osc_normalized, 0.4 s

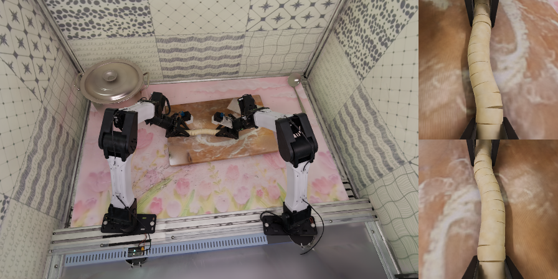R 393 -36 36, 4 76 -65, 100 -3 3, 24. L 389 106 35, -4 -78 -63, -100 5 0, 23. Camera -185 20 944, 51 -1 -86, 1 -100 2

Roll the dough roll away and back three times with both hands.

[0.145, -0.004, 0.005, 0.001, -0.001, 0.001, 0.51, 0.148, -0.004, 0.007, -0.001, -0.005, 0.000, 0.51]
